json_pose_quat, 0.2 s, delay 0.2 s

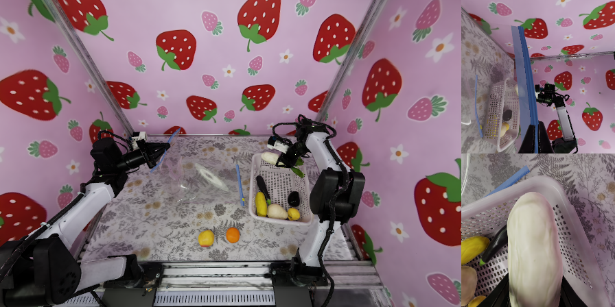R 423 -288 158, 20 35 -92, 85 -52 -1, 47. L 382 187 317, 60 -80 -8, -3 -12 99, 3. Camera -51 -55 796, 64 0 -77, -1 -100 0
{"right": {"position": [0.423, -0.288, 0.158], "rotation": [0.103, -0.854, -0.479, -0.177], "gripper": 0.047}, "left": {"position": [0.382, 0.187, 0.317], "rotation": [0.633, 0.708, 0.198, 0.244], "gripper": 0.003}}

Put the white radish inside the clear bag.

{"right": {"gripper": 0.036}, "left": {"position": [0.378, 0.200, 0.308], "rotation": [0.660, 0.692, 0.206, 0.208], "gripper": 0.000}}
